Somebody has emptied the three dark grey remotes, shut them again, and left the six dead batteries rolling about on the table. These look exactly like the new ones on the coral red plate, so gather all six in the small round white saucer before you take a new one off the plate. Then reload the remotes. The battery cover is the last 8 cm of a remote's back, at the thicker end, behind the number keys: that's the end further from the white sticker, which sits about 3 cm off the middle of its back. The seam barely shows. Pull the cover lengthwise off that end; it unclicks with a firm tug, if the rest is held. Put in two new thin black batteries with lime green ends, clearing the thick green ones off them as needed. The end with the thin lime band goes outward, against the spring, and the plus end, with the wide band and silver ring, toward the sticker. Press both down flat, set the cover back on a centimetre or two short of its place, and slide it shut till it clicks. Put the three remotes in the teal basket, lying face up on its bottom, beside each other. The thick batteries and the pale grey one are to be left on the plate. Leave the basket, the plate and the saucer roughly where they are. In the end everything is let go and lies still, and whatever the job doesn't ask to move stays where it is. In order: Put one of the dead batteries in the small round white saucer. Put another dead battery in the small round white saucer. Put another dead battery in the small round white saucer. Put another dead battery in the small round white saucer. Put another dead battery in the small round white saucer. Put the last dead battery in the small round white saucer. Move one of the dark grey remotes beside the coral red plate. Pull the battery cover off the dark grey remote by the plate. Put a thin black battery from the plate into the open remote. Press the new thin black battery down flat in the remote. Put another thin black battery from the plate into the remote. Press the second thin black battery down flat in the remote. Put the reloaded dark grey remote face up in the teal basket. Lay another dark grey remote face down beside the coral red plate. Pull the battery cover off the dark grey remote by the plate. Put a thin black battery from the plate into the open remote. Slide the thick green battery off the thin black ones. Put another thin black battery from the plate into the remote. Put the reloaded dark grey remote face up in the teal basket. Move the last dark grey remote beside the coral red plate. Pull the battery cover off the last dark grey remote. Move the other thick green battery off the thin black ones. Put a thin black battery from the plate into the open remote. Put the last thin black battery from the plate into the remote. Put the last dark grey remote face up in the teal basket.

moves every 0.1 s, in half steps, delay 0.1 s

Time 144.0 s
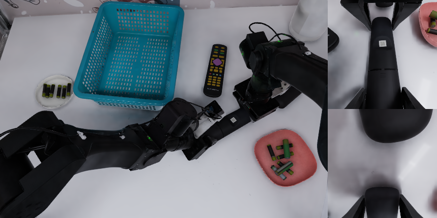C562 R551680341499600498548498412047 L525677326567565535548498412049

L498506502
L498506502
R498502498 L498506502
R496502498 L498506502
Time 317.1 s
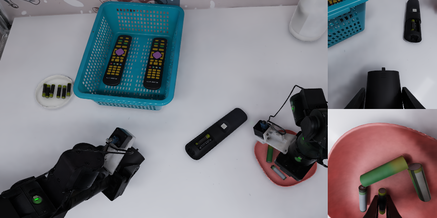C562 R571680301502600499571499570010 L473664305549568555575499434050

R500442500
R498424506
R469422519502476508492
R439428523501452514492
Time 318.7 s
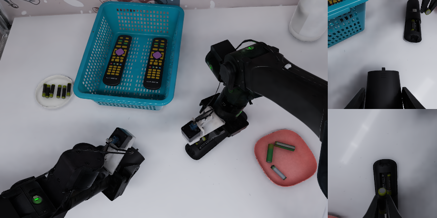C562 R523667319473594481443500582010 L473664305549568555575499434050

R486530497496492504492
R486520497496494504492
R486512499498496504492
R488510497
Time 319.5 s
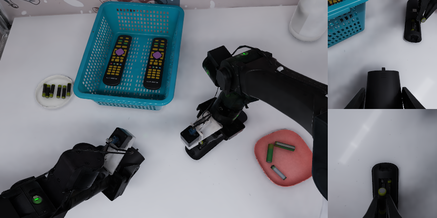C562 R521671318472594480440500580010 L473664305549568555575499434050

R496504500
hold
hold
hold
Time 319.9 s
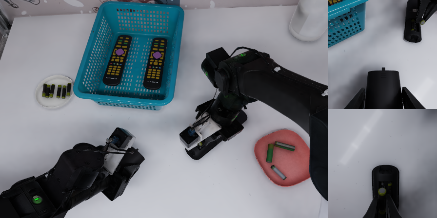C562 R521672318472593479440500580010 L473664305549568555575499434050

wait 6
R500506502
R500512504
R502518504
R504522502
R504520498
R508516498
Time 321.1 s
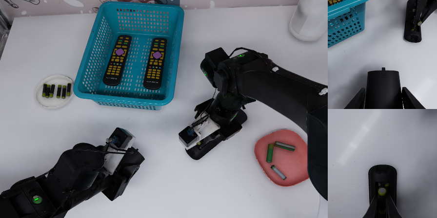C562 R520673319471594480440499580010 L473664305549568555575499434050

R512514495
R516514497
R520512499
R518510499
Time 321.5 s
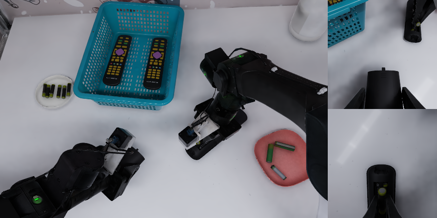C562 R520674320471594480439498579010 L473664305549568555575499434050

R516510497
R516510497
R516510497496502496492
R516510497496502496492
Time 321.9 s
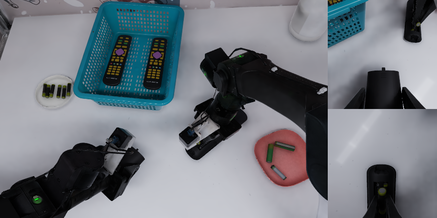C562 R520674320471593480439498579010 L473664305549568555575499434050

R516510497496502496492
R516510497496502496492
R512508497
R506506498
R504502496
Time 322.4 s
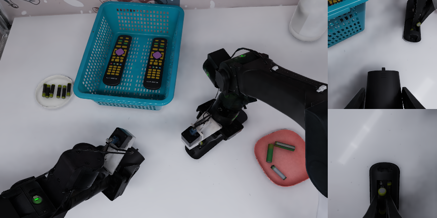C562 R522675320471593478439500580010 L473664305549568555575499434050

R504500498
hold
hold
hold
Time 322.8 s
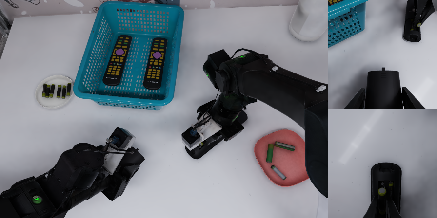C562 R522676319472593478439500579010 L473664305549568555575499434050

R500498500500500500514
R500496500500500500507
R498490500504500496505
R496486500510500492500
R494484498519502477500
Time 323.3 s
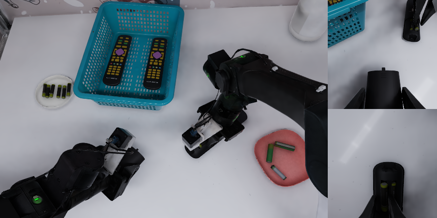C562 R523676319473594478439501579017 L473664305549568555575499434050

R490482498528502465500
R488482499534504460500
R490482500534506460500
R496484508531510471500
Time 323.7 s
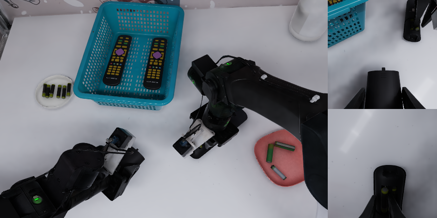C562 R521675317489599488437503578017 L473664305549568555575499434050

R501484512527510477500
R501484512519508487500
R498484510514506493500
R494482508510506500500
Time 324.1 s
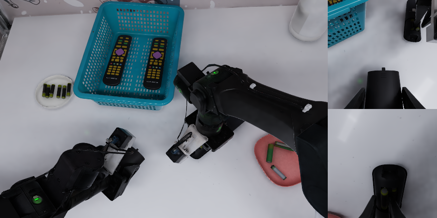C562 R522675318502600497439504579017 L473664305549568555575499434050

R492482506508504502500
R490482504508504504500
R488482503506502504500
R488484503506502506500
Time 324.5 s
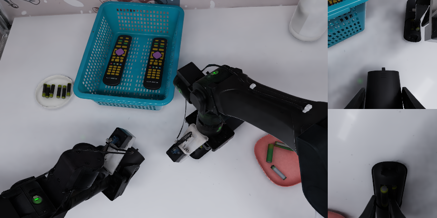C562 R522675318504600499440503580017 L473664305549568555575499434050

R492490502
R494496502
hold
hold
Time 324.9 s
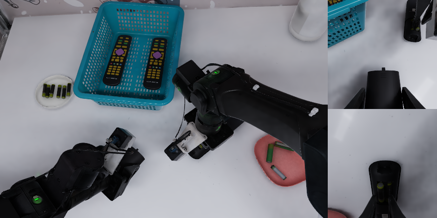C562 R521673319502600502441500581017 L473664305549568555575499434050

hold
hold
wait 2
R500504496498498500491
R500508492498496500491
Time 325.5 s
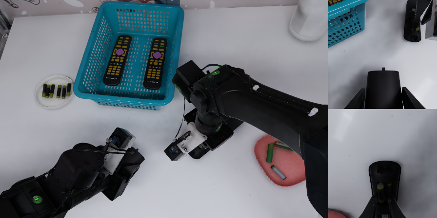C562 R521673319502600501441500581014 L473664305549568555575499434050

R500512494
R498514496
R496514500
R498516500
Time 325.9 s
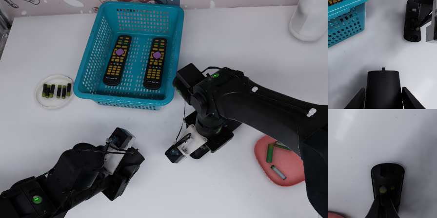C562 R521674318502600501441500580006 L473664305549568555575499434050

R502528496
R506538490
R507546486
R511554481
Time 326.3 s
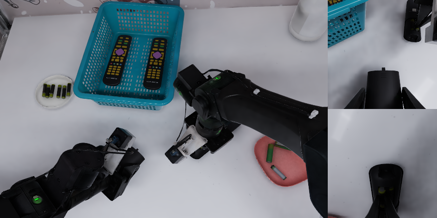C562 R521675318500600504441497580006 L473664305549568555575499434050

R513562479494498494500
R515566475492498494500
R515564475490498492500
R515564475488498491500
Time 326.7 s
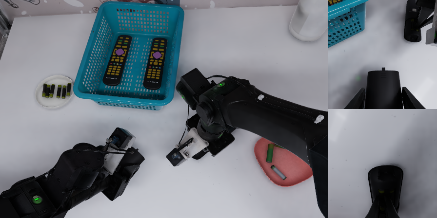C562 R521676318497600507441492580006 L473664305549568555575499434050

R515564475485498489500
R517564473483498489500
R511546481483498489500
R508526490483498489500
R502514496483498489500
R498502500488498491500
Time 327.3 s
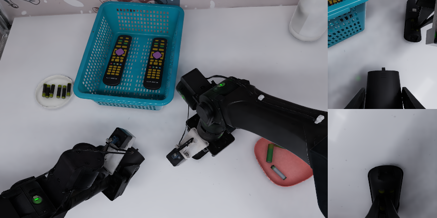C562 R521676318498600506441494580006 L473664305549568555575499434050

R498504500490498492500
R500504500494498494500
R502508498494498496500
R502510498494498494500
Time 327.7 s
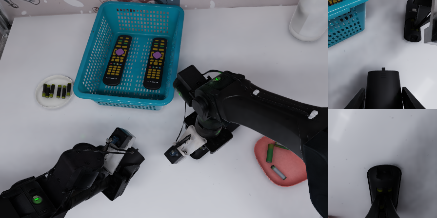C562 R520675318500600504440497580006 L473664305549568555575499434050

R502510498494498496500
R502510498494498496500
R502510498
R502506498
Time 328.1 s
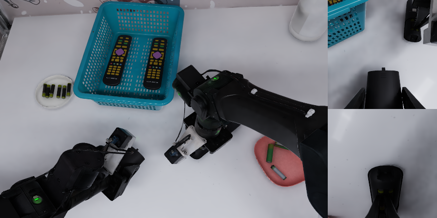C562 R521676318501600502440499580006 L473664305549568555575499434050

R502506500
R502506500
R502506498
R502506498
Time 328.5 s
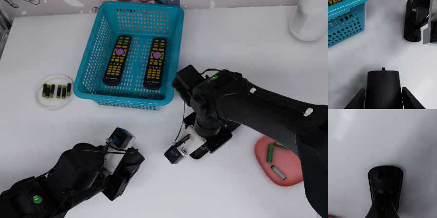C562 R521676318501600501440500580006 L473664305549568555575499434050

R502506500
R502504500
R500504498
R500504498
R502504500
R500482500
R500460502
R510452502500530500500
R522446503502560500500
R536454500504594500500
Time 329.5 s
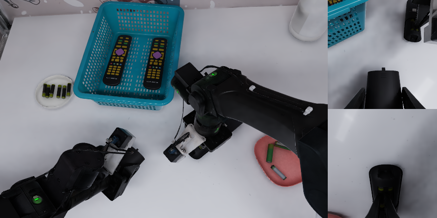C562 R521674318502600499443502582006 L473664305549568555575499434050

R546456504506618500500
R550456508508632502540
R552460506508638502540
R548464508508642502540
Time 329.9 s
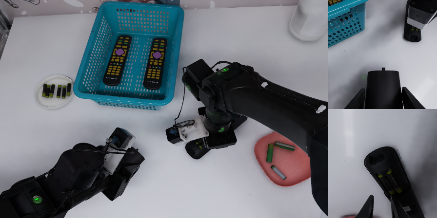C562 R527673318504600497492504600034 L473664305549568555575499434050

R544466510510642502528
R539466518510642500518
R537466524510644500505
R536466534512644499500 L520502505500504500490
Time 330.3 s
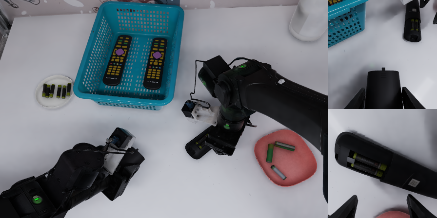C562 R534673318504600494555503583071 L473664305549568555575499434050

R534466541512644499500 L540504510
R528466551512644499500 L579504525500512498490
R525468559512644499500 L614492537506516494490
R523474563510644500500 L640484550507518488490
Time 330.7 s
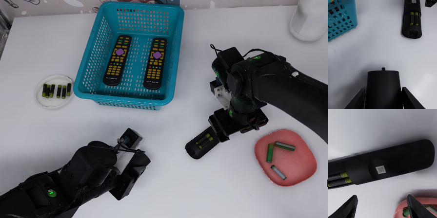C562 R538671322502600494595500530072 L479669306548572551573500432049

R525480563508644498500 L656482549509520486490
R523478561506640498500 L652484547507520486490
R523476559508636498500 L644486542507520488490
R520478549508618496500 L617498531506518490490
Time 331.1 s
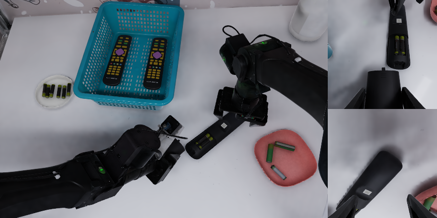C562 R540672332499600494594499465072 L501670314553570548567499426049

R520480539506604496500 L595510522504516494490
R515488529506574496500 L558522507504512496490
R515494525506550496500 L536526502502508498490
R513490519508530498500 L520516497502506498490
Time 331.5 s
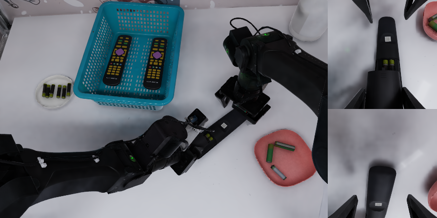C562 R542673336498600493569497428072 L513672318557568545563498423049

R509484520510518498500 L516506497502506496490
R509478520512512497500 L514498497502506496490
R507478520512510497500 L514498495502506498490
R507478520512508497500 L510502496
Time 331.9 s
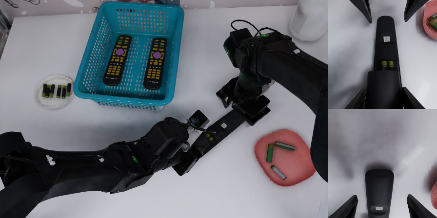C562 R542674336498600492564495423072 L514674318558567545563498422049

R507478520512508497500 L510502496
R507478518510506498500 L510502496
R507478516510504498500 L508500498
R507480514508502498500 L506496500
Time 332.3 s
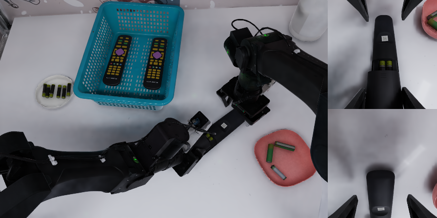C562 R542674337498600494562496421072 L515674318559568544561498421049

R504482510506500498500 L504496502
R502484506 L502496502
R500488502
R500494498
